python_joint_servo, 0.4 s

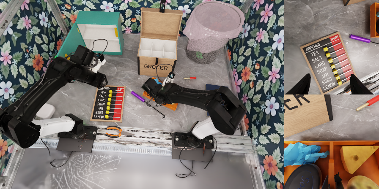R joints 54 82 44 -35 37 73, 245 -142 76, 62 -17 -77, -37 -92 -9, 7. L joints -26 61 61 -64 7 -6, 215 184 191, 33 -27 -90, -38 -92 14, 62. Camera -197 -49 878, 46 3 -89, 7 -100 0
right.servo_j([0.940, 1.433, 0.766, -0.603, 0.641, 1.270])
right.gripper.move(0.007)
left.servo_j([-0.452, 1.070, 1.065, -1.113, 0.119, -0.112])
left.gripper.move(0.062)

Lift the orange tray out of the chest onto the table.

right.servo_j([0.937, 1.495, 0.714, -0.586, 0.703, 1.270])
right.gripper.move(0.000)
